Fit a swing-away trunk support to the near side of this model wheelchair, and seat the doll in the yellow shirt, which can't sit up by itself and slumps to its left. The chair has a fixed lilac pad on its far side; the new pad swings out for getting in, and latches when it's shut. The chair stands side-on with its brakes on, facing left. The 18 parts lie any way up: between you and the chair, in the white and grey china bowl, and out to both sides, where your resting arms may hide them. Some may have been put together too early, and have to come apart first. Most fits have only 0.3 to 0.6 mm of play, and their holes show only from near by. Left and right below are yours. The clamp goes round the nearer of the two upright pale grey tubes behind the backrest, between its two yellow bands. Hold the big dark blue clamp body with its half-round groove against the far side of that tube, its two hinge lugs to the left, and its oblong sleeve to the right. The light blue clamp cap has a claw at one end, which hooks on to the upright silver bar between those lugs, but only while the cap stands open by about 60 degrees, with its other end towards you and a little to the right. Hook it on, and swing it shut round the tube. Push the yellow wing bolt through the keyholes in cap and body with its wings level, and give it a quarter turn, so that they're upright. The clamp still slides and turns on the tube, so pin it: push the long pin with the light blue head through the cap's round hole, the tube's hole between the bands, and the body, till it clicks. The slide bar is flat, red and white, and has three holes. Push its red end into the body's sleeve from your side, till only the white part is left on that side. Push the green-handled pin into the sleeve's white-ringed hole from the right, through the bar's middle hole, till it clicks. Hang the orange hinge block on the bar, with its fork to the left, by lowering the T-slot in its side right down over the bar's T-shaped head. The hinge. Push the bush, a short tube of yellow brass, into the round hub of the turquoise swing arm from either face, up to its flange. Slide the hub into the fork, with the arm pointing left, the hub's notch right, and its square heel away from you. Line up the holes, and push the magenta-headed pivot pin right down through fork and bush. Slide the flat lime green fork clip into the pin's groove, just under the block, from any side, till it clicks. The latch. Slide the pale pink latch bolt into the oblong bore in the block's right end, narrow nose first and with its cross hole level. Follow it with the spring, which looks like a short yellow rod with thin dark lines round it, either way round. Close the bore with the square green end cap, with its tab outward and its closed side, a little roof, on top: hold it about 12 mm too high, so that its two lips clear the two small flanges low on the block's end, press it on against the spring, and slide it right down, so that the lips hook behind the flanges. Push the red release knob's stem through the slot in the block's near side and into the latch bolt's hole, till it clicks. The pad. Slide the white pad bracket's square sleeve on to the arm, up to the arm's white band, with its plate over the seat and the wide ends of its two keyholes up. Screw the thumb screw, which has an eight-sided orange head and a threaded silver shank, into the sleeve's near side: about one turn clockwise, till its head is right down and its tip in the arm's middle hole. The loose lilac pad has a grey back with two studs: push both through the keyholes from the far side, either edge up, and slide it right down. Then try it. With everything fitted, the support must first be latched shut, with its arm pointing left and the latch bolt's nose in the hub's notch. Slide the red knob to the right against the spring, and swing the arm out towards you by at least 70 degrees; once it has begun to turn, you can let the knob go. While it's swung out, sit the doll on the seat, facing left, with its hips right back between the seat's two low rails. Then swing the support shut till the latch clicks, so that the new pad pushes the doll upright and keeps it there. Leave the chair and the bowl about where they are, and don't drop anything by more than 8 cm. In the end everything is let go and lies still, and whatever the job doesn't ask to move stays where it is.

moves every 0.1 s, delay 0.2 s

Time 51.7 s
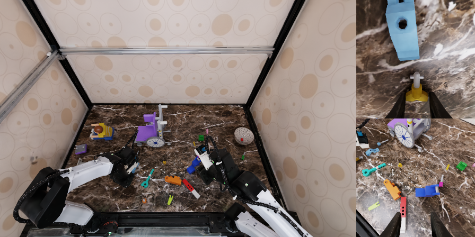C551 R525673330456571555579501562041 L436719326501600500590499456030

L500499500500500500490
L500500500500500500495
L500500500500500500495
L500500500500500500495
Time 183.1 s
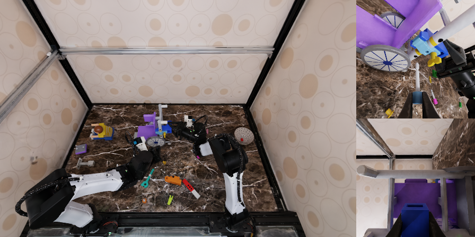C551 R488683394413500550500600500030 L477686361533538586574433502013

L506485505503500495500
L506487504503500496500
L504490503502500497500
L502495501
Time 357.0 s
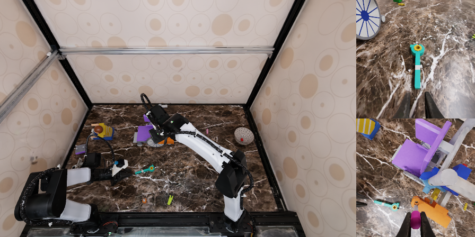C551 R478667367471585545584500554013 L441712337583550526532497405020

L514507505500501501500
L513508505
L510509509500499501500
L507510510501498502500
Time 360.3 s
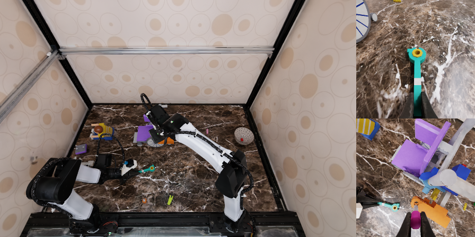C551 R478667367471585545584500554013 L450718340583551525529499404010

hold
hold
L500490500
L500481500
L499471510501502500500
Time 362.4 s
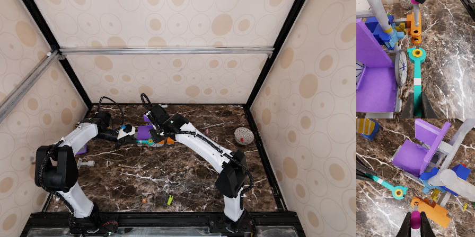C551 R478667367471585545584500554013 L450683367583555505502506400010

L503497502498500496500
L503497501498500496500
L503497500499500496500
L502497501499500496500
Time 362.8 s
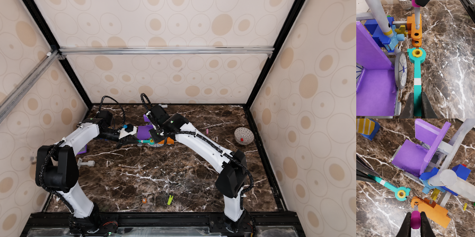C551 R478667367471585545584500554013 L451683367584554505503505400010

L502498501499501497500
hold
hold
hold
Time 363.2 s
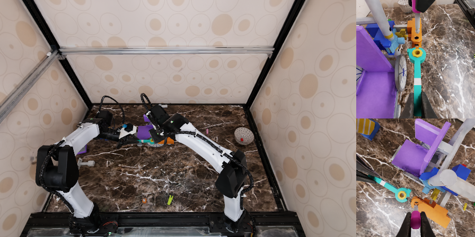C551 R478667367471585545584500554013 L452683367585552505503504400010

L499498501
hold
hold
hold
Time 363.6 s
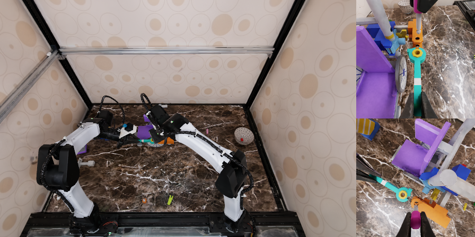C551 R478667367471585545584500554013 L452682367586551505503504400010

hold
hold
hold
L501501501499500500500
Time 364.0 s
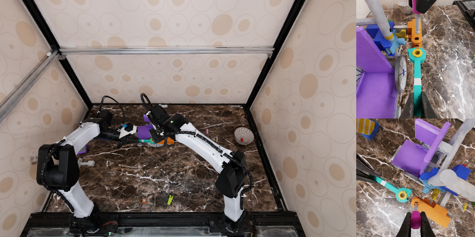C551 R478667367471585545584500554013 L452682367586551504502505400010

L503503501498500499500
L504503501
L504502501
L505501501
L506500501
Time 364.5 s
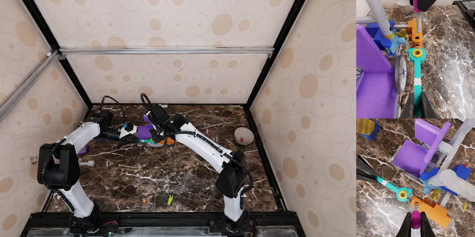C551 R478667367471585545584500554013 L452683368586551504502504400010

L506500500
L504500500
L503501500
L502501500
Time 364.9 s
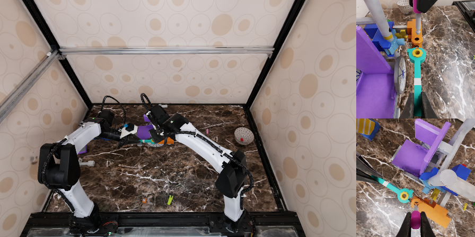C551 R478667367471585545584500554013 L453683368586551503502503400010

L502501500
L502501500
L502501499
L502501499
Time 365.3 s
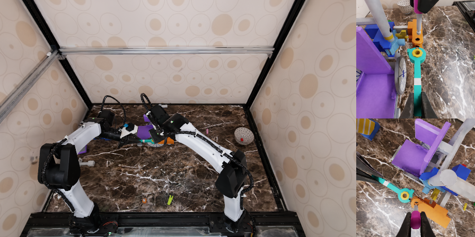C551 R478667367471585545584500554013 L453683368586551504502503400010

L501501498
L500501498
L500502498
hold
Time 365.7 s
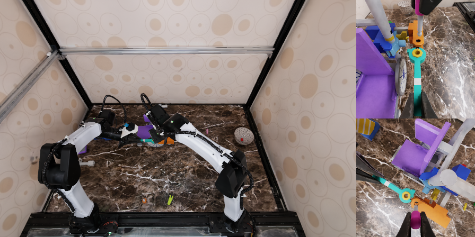C551 R478667367471585545584500554013 L454683368586551504502503400010

hold
hold
hold
L500498500
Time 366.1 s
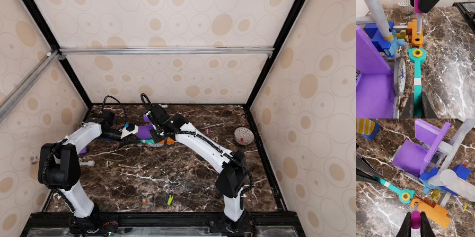C551 R478667367471585545584500554013 L454683367586551503502502400010

L501498500
L501498500
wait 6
L501499501
L502499501
L502499501
hold
hold
L500499500
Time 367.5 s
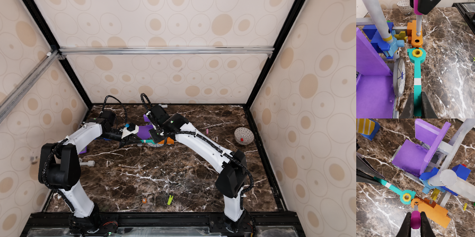C551 R478667367471585545584500554013 L455683367586551503502502400010

L501499500
hold
hold
hold
hold
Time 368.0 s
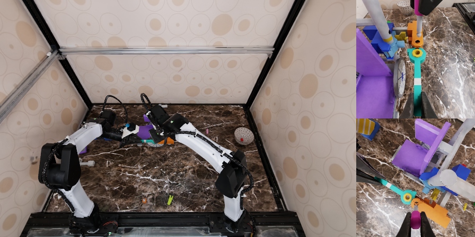C551 R478667367471585545584500554013 L455683368586551503502502400010

hold
hold
hold
hold
hold
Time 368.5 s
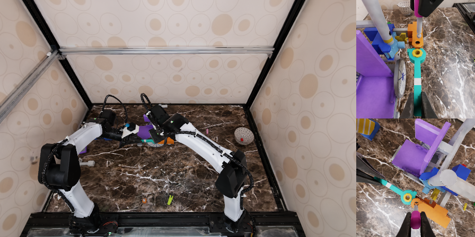C551 R478667367471585545584500554013 L455683368586550503502502400010

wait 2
L499502501
L498503501
L499504501
L501504500
L502504500
L503503501
L503501501
L504501501
L502501501
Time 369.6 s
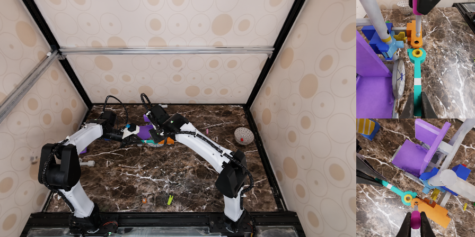C551 R478667367471585545584500554013 L456684367586550503502502400010

hold
hold
hold
L502500501
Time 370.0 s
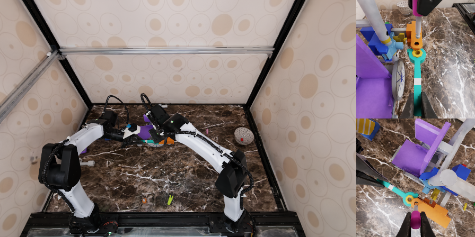C551 R478667367471585545584500554013 L456684367586550503502502400010

L504500501
L506500501
L506500501
L506501502
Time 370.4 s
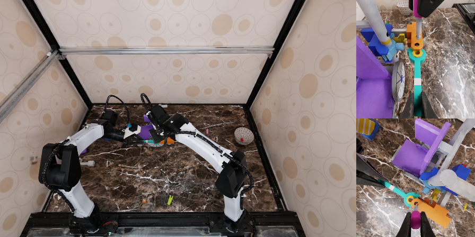C551 R478667367471585545584500554013 L458684367587550503502502400010

L505501502
L505501502
L505501502
L503501502
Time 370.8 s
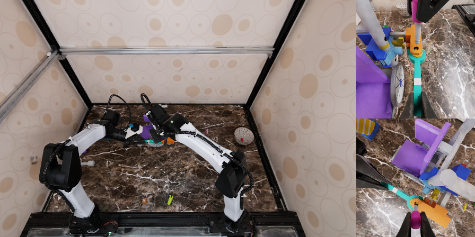C551 R478667367471585545584500554013 L460684367587550502502502400010

L501501502
L499501503
L499501502
L499501502
